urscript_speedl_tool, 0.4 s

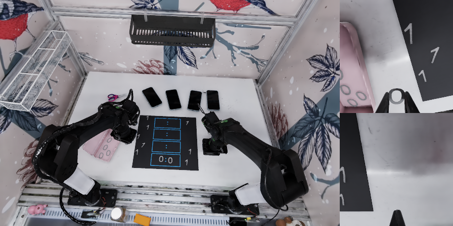R 209 806 310, 0 100 -1, 100 0 -3, 0. L -189 805 368, -1 100 -1, 94 0 -34, 19. Camera 872, 2 83 55, 100 -2 0

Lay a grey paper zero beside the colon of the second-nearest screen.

speedl(in_tool([0.000, 0.000, 0.000, 0.00, 0.00, 0.00]), a=5) # right
rq_move(255) # right
speedl(in_tool([0.047, 0.231, 0.027, 0.00, 0.00, -0.25]), a=5) # left
rq_move(212) # left
